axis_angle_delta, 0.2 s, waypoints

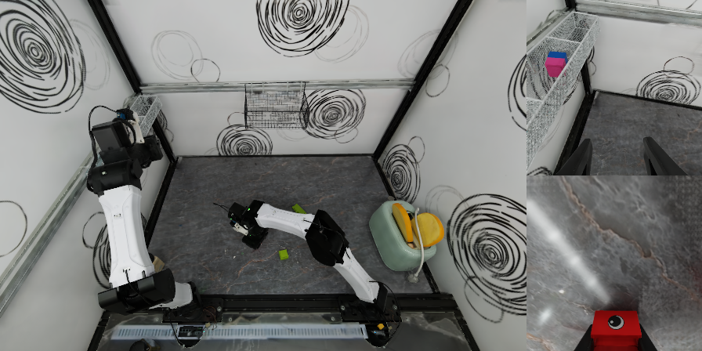R 235 88 18, 0 0 -100, 84 -54 0, 31. L 385 408 436, 90 12 -42, 18 -98 9, 44. Camera -125 55 885, 64 0 -77, -1 -100 -1

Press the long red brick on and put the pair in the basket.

right position: 0.0 0.0 0.8; rotation: 0.98 0.09 -0.16 0.7; gripper: 0.0
left position: -2.2 -2.3 -1.2; rotation: -0.50 0.81 -0.31 4.8; gripper: 4.4
